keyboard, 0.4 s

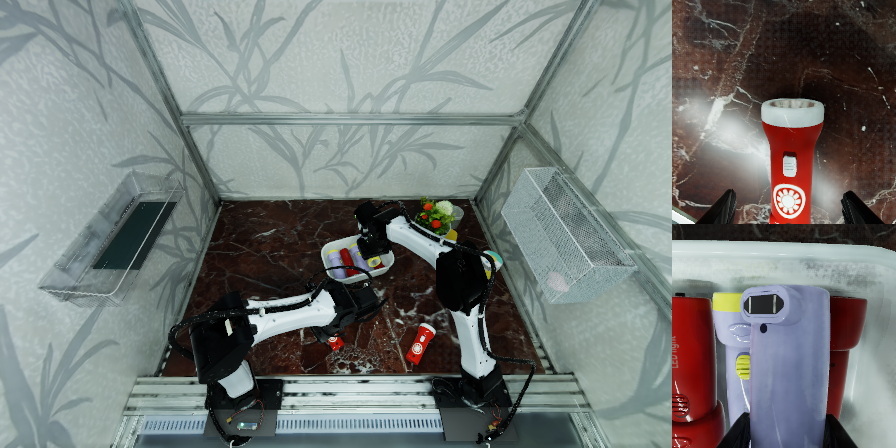R 121 810 534, -5 97 22, 95 -2 31, 41. L -24 800 284, -17 96 23, 81 1 58, 62. Camera 882, 0 77 64, 100 0 0

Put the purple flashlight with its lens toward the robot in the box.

R> d3 f25 s5 k1 l1 z13 L> a1 f48
